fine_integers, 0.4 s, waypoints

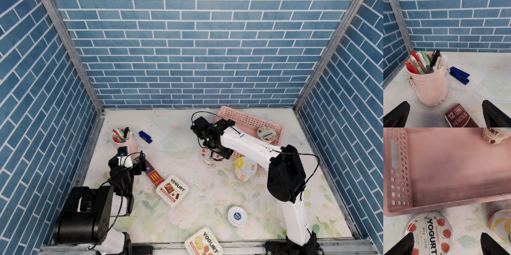R 396 -75 122, 43 -31 -85, -60 -80 -1, 79. L 364 321 122, 98 9 -18, 9 -100 -3, 92. Camera -115 77 874, 64 -2 -77, -2 -100 1
39574,-7522,12156,27197,-9073,7885,7902,36409,32106,12195,-23492,-811,-19652,9220

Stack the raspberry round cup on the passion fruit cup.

36093,-1101,9888,28105,-7874,7313,7832,36412,32106,12205,-23489,-812,-19656,9220
